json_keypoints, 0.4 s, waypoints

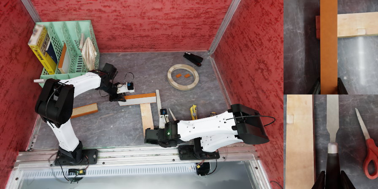R 111 -129 63, 53 -2 -85, 2 -100 4, 22. L 302 72 73, -1 -53 -85, -100 0 1, 22. Camera -164 -1 848, 53 -3 -85, -4 -100 1
{"right": {"points": [47.7, -126.0, 164.8, 110.4, -108.2, 61.9, 111.0, -149.8, 63.5]}, "left": {"points": [302.3, 135.8, 174.8, 280.6, 71.8, 73.5, 322.5, 71.9, 73.1]}}

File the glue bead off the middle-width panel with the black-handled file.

{"right": {"points": [67.6, -105.1, 162.2, 128.2, -102.8, 58.2, 129.8, -122.6, 60.6]}, "left": {"points": [302.3, 135.9, 174.8, 291.5, 71.9, 73.4, 311.5, 72.0, 73.2]}}
